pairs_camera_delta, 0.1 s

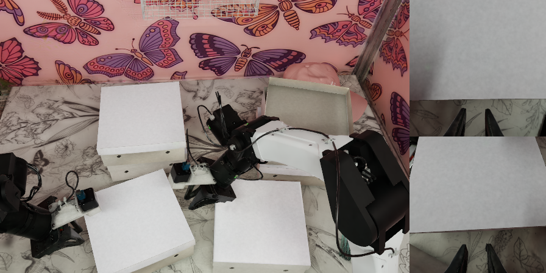R -28 142 806, -65 64 41, -34 -73 60, 25. L -264 204 746, 45 43 78, 37 70 -60, 24. Camera 803, 1 -62 -78

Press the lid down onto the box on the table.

R: position x=+5 y=-2 z=-32 rotation rx=+13.4 ry=+11.4 rz=-6.1 grip=-16 | L: position x=+5 y=-41 z=-3 rotation rx=+2.2 ry=-8.6 rz=+10.0 grip=-16
